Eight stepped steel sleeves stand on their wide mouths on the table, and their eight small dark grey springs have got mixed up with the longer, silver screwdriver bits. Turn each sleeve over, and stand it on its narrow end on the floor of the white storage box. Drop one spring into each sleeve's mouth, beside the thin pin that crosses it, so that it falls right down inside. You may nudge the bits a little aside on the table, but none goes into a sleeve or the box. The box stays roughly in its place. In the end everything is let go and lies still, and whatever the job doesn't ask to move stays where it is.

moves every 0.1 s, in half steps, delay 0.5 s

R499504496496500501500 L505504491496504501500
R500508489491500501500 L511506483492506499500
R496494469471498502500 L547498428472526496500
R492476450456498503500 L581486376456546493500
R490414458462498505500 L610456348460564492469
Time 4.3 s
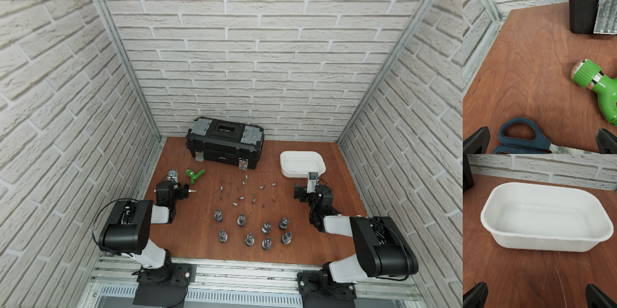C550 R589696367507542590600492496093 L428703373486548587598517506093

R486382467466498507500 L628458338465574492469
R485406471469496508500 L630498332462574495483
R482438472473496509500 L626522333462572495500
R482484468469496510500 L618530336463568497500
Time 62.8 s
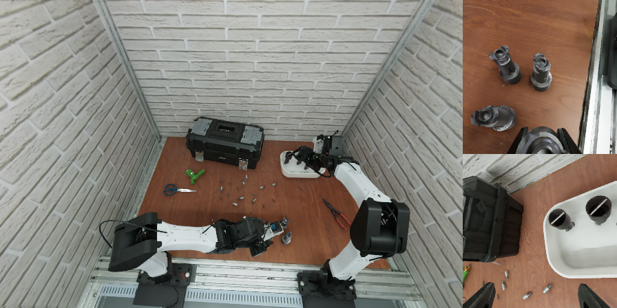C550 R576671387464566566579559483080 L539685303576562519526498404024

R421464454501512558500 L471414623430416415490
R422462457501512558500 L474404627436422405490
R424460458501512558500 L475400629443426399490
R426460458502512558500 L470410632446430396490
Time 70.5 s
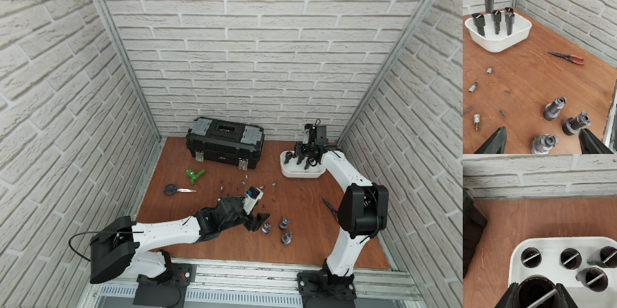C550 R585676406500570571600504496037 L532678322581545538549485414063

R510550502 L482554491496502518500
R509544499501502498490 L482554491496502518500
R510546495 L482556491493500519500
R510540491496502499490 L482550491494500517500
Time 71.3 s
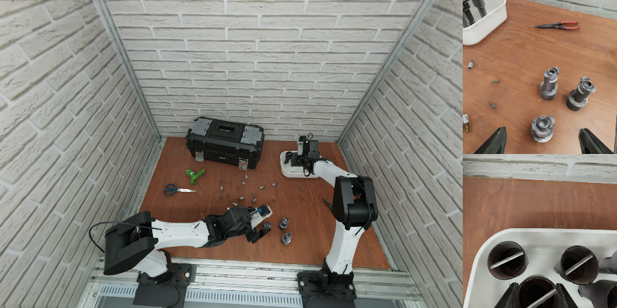C550 R586696408501571571600501498037 L534688317579551533539499408063

R510524491
R510526491494502500490
R508524490494502500490
R507516492
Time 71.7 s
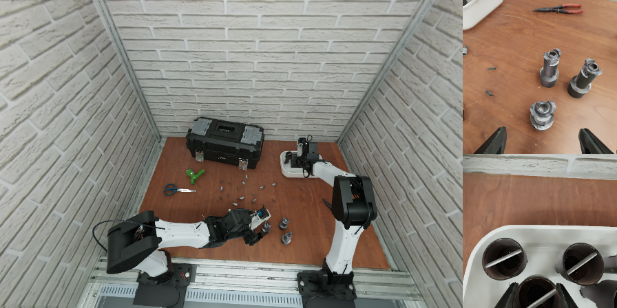C550 R586698407501571571600501498037 L532693316577556531538499408063

R506508494
R503504497
R503504497
R503504497
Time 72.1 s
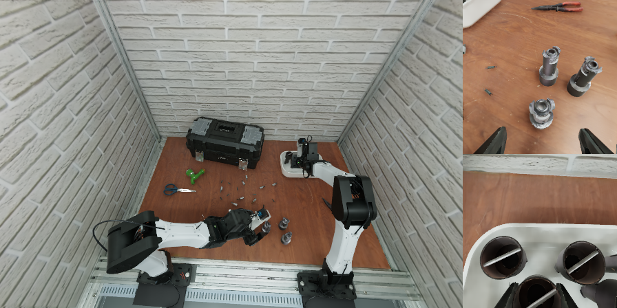C550 R586700407501572570600501497037 L532693316576556531538499408063

R501504496
R501504496
R501504496
R501504496
R501504496
R501504496
R499504496
R501504496498500499514 L506498502
R501504496498500499514 L509498503501500498500
R501504498498500499513 L529508513503500492500
R497506497 L551512523505500487500
R493500491496498501500 L566526528505500485500
R494494487491498501500 L574524531505500485500
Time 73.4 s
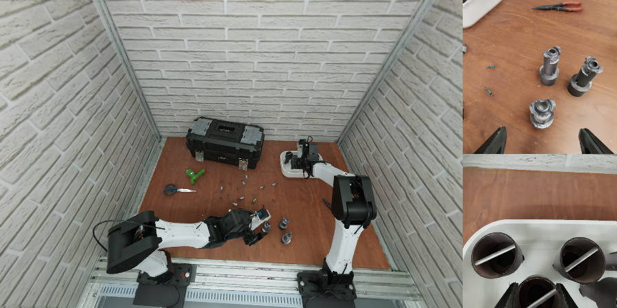C550 R587700407502572570600501497037 L532693316576556532538500408063

R494476487491498501500 L565506527505500485486
R492456487491498501500 L551494523505500487486
R491424488493498502500 L535480515504500489460
R492398487495498502500 L526478511503500491460
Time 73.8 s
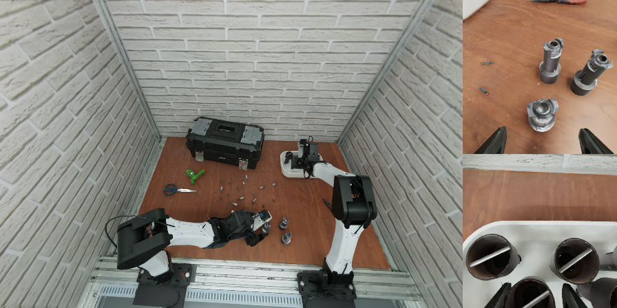C550 R588700407503571570600500496049 L535703317575559531538500408063

R474366472494502517531 L520478509503500491466
R458348457493506531531 L520480509503500492477
R435360451495508549517 L520480509503500491477
R421380448500510564500 L520478509503500491477
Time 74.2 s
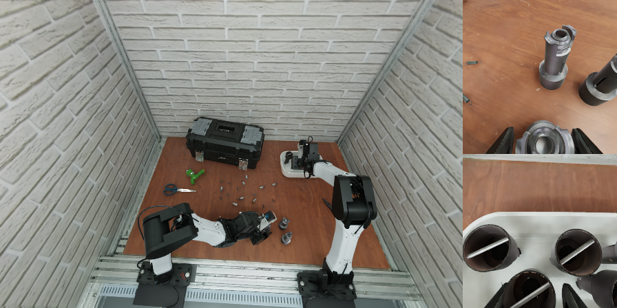C550 R588700405503575566600500496049 L540707319575558531539499408035

R410426442498508570500 L516480508502500494490
R403458438496506571500 L513480505503502497490
R401482433491506571500 L505450508493494495490
R404482436493506572500 L497422514481486493490
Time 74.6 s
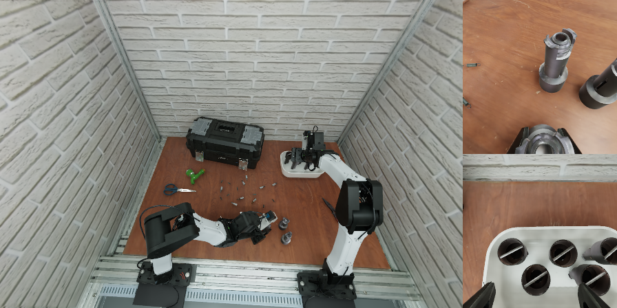C550 R586679403499574567599508493080 L540707320575558531538499408024

R406472441497508573500 L484370539461462473490
R408462443500508572500 L480318563444440448490
R407456445501508573500 L481288595440422425490
R409454446501508573500 L483282611438414412490
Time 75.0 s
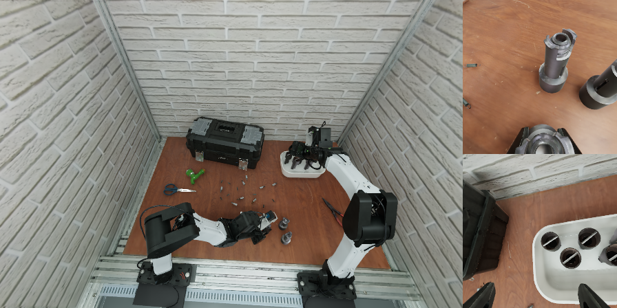C550 R576671395480571567592537487080 L541707320575559531539499408024

R411456447501508573500 L482322610438418407490
R413454447501508573500 L475362606438420406490
R415452448503508573500 L472392602440428402490
R416450449503508573500 L471394604444432395490
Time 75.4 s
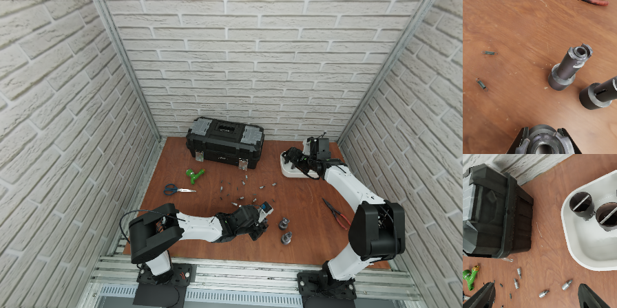C550 R565672385463565567575563480080 L535694325572560535558476422024

R419446447503508573500 L466402607448434390490
R421442448505508574500 L462414605451436389490
R423444447505508574500 L459428602449436393490
R427444448505510574500 L457436601451436395490
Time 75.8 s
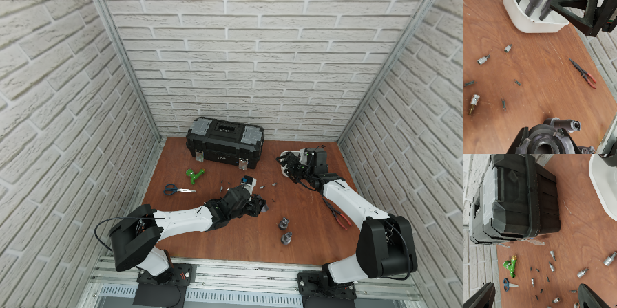C550 R553671375449552568550583474080 L530680341572549550568435465024

R443460456503508556500 L463436585467448416490
R456472463502506541500 L471436570483460434490
R476476479503502522500 L486434546498478457490
R484484486502500511500 L497432533511490470490
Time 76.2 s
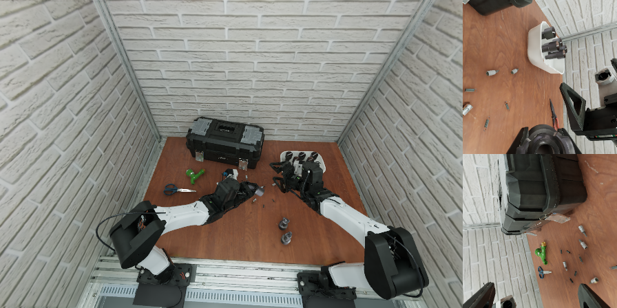C550 R542670365437535569521593471080 L523678356568537563540409510024

R492482493504498506500 L502428524516494478490
R492484493505498504500 L503428522518496479490
R493486491 L503428522518496481490
R493488491 L503428522518496481490
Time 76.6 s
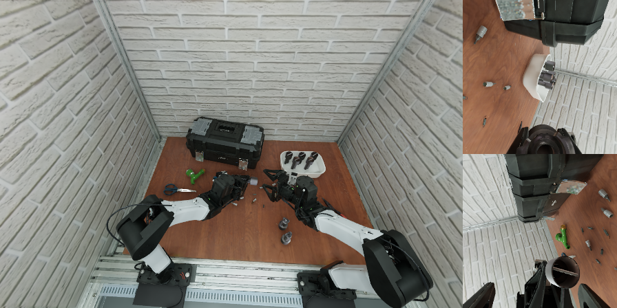C550 R534671358433524570501595468080 L517680365560535571512407536024

R493488491 L503428520518496481490
R492486493 L503432520518496481490
R494488494 L505436517516498485490
R495492496 L504446512513498488490
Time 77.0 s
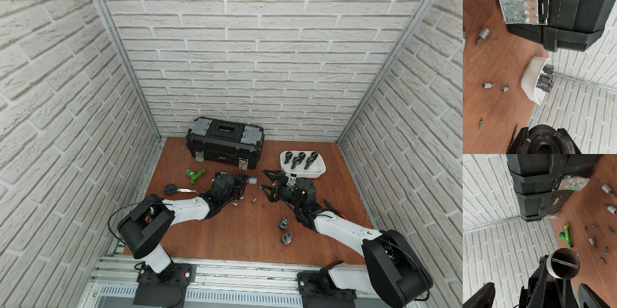C550 R534670358433523571499595469080 L517680365560535572510408537024

R497496497 L502462505509500493490
R498500499 L500478500506500496490
L499488497
L499494497
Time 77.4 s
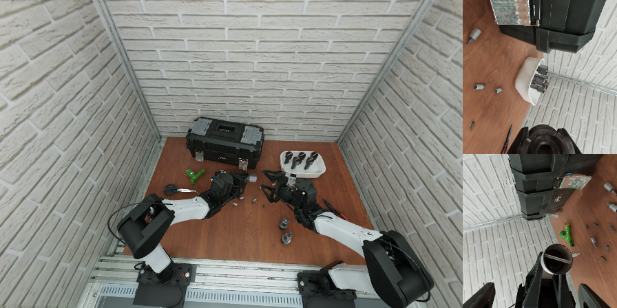C550 R533669358432522570499595470080 L517676367561530574505406534024

L499498497
hold
L499504497
L499504497
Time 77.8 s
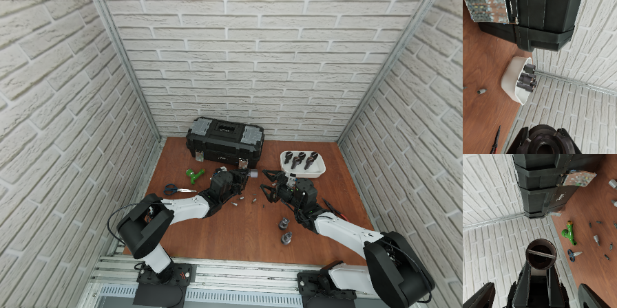C550 R533668357432521570498595470080 L518672368561524575501405530024

L499504497
L499504497
L499506497
L499506497
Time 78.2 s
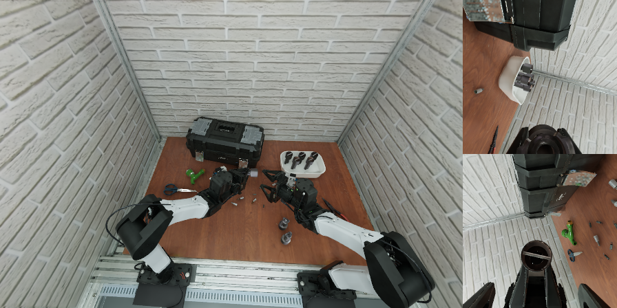C550 R533668357432521570498595470080 L518671368561524575501404529024

L499506497
R499502504 L499506497
R495500507 L499506497
R479502529501502503500 L501508498
R463502548 L501508498
R447506564501502503483 L501508498
R443500569504502501482 L501508498
R456494550506502502490 L501508498
R471494534506500502500 L500508500
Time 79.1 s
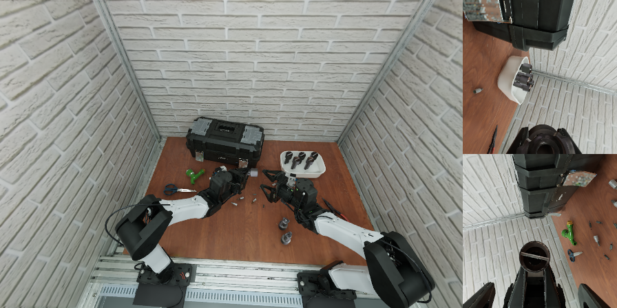C550 R532669358432521570498595470080 L518670368561523575501404529024

R487492519504500501460 L498506499
R491492514503500503460 L500506500
R491494512502500501460 L500504500
R492500510500500500465
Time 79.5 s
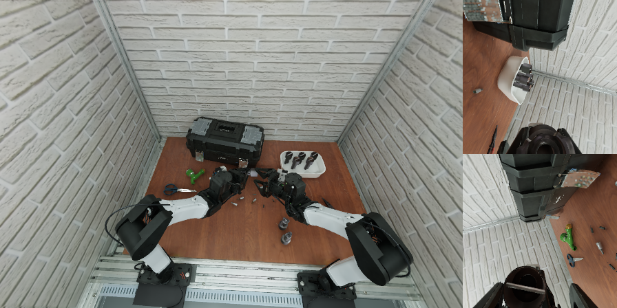C550 R524672366432523570499595468063 L518670368561523575501404529024

R492498510500500500465
R492498510499500502465
R495500509 L503500499500500500540
R498498506 L503500499500500500540
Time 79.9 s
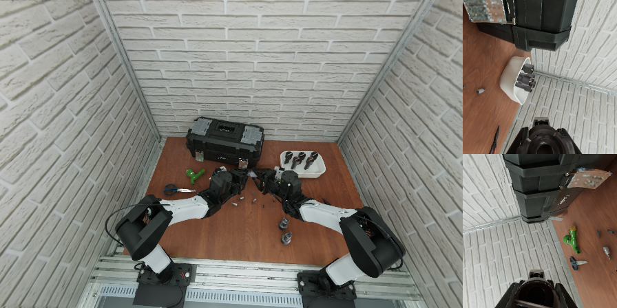C550 R523671367432522570499595469036 L517671368561524575501404530024

R499498504 L503502499500502500540
R499478504507500505490 L503514499494502504520
R499474502509498503490 L489514483494500504514
R499472502509498503490 L475516470492500505506
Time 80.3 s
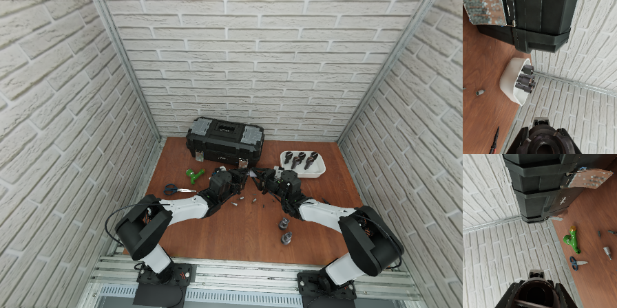C550 R522672368432522570499595469036 L517671369561524576501404529029

R511472500511496506490 L463514450492502510500
R525472496510496508490 L459518436495504515500
R546484491505490493490 L487524429509518535500
R567496486501486479490 L514544426521530554500
